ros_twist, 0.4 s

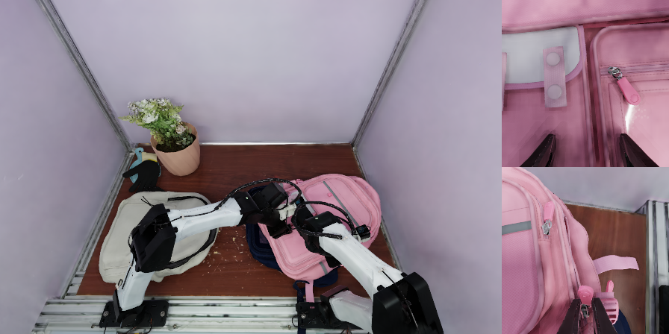R 165 -357 119, 14 -69 -71, -98 -21 0, 9. L 262 -179 112, 17 -57 -80, -96 -29 0, 56. Camera -120 -71 876, 64 2 -77, 1 -100 -1

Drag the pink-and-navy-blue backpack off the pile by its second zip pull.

right_twist: {linear: {x: 0.000, y: 0.000, z: 0.000}, angular: {x: 0.00, y: 0.00, z: 0.00}}
right_gripper: {position: 0.000}
left_twist: {linear: {x: -0.012, y: 0.026, z: -0.046}, angular: {x: 0.15, y: 0.07, z: 0.00}}
left_gripper: {position: 0.056}
